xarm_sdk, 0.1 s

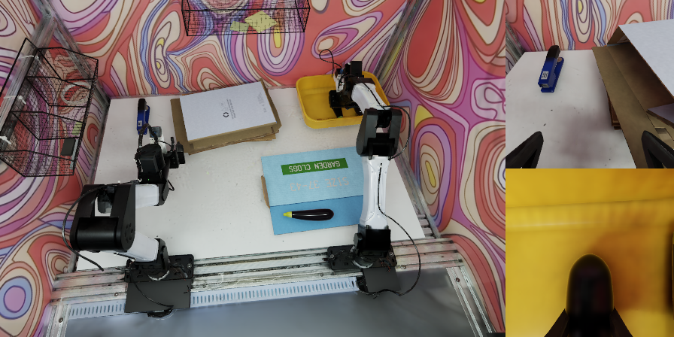R 616 -348 26, 51 4 -86, 5 -100 -2, 29. L 381 305 111, 92 8 -38, 6 -100 -5, 90. Camera -189 39 918, 50 -3 -87, -6 -100 0
right.set_servo_cartesian([616.0, -348.4, 25.6, -178.8, -30.5, 2.0])
right.set_gripper_position(275)
left.set_servo_cartesian([380.6, 305.5, 110.8, -173.0, -67.3, -2.7])
left.set_gripper_position(850)

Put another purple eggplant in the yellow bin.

right.set_servo_cartesian([623.1, -359.1, 26.8, -180.0, -32.4, 2.1])
right.set_gripper_position(548)
left.set_servo_cartesian([380.6, 305.5, 110.9, -173.1, -67.3, -2.7])
